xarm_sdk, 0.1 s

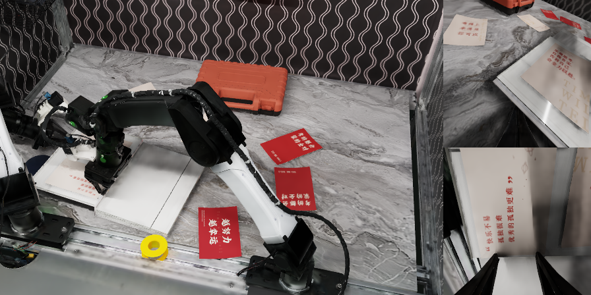R 140 166 55, 2 21 -98, 99 -13 0, 56. L 284 345 24, 35 -75 -56, -82 -54 20, 0. Camera -569 -286 938, 70 17 -70, 23 -97 0
right.set_servo_cartesian([140.0, 165.7, 54.8, -179.7, -11.9, 82.5])
right.set_gripper_position(511)
left.set_servo_cartesian([284.4, 345.3, 24.0, 160.1, -53.3, -40.5])
left.set_gripper_position(0)

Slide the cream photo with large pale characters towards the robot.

right.set_servo_cartesian([140.1, 165.5, 45.9, -179.7, -11.7, 82.6])
right.set_gripper_position(509)
left.set_servo_cartesian([284.5, 345.2, 23.8, 160.2, -53.2, -40.5])
